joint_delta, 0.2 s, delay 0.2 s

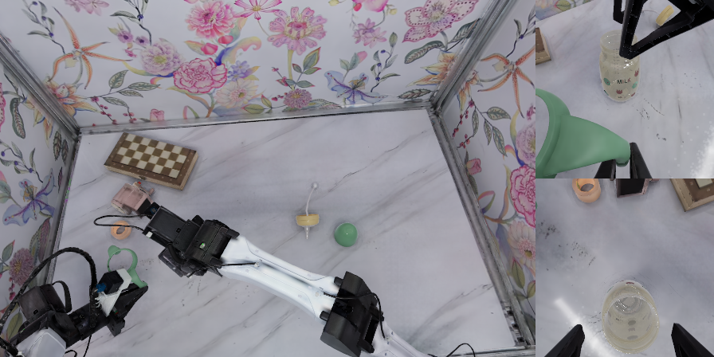R joints 59 139 135 -57 7 11, 314 186 133, 35 35 -87, 73 -69 2, 71. L joints 35 73 30 -40 62 81, 232 290 103, 56 -68 -48, -77 -64 0, 10. Camera 50 2 902, 47 -2 -88, -8 -100 -2

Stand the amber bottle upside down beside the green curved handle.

R494536517510489497495 L500500500500500500494
